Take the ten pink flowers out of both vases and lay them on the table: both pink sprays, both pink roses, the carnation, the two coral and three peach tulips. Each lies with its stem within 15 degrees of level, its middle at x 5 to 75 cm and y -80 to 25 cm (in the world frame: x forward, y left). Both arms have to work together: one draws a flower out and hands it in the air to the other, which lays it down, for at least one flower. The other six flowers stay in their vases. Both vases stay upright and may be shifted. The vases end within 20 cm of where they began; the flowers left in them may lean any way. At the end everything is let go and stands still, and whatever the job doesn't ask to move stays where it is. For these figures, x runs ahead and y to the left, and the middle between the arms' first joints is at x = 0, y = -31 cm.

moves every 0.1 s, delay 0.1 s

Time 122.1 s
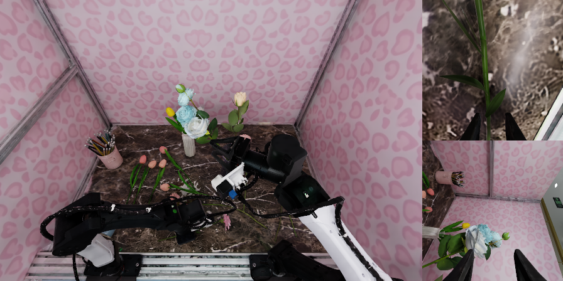C550 R503610336411507546491400498047 L481719309517598503528498404028

hold
L489482498499499504500
L478463496498498508500
L479438496498499506500
L483422499500499503500
L498442502501499499500
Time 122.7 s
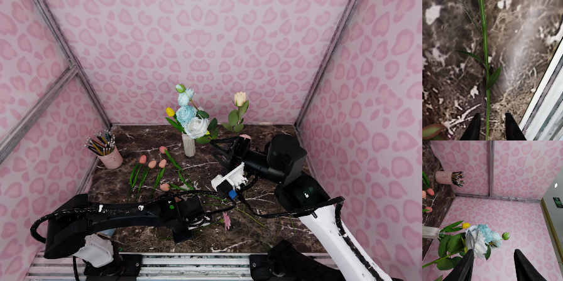C550 R503610336411507546491400498047 L478704308514599502528498404028

L509469503502500497500
L507494502
L504501501
L504499502
L504497502
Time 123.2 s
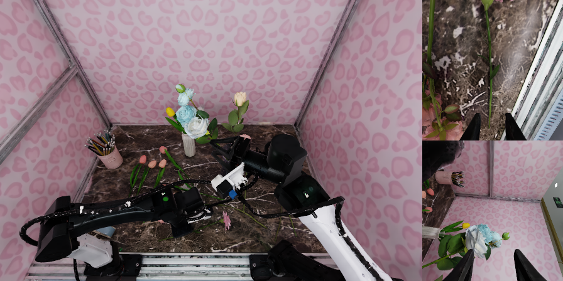C550 R503610336411507546491400498047 L480697309516599503528498404028

L504497502
L504497502
L504497502
L503498501
hold
hold
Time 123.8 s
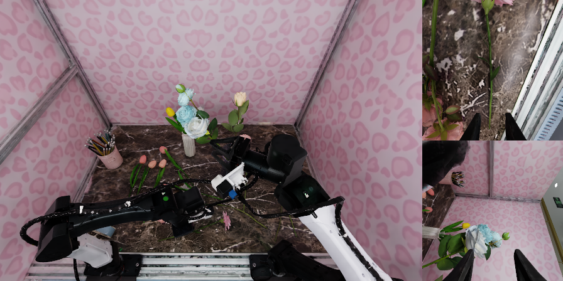C550 R503610336411507546491400498047 L481696309517598504528499404028

hold
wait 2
R510498498
R520496495
R535492493500501500500
R543489489500502500500
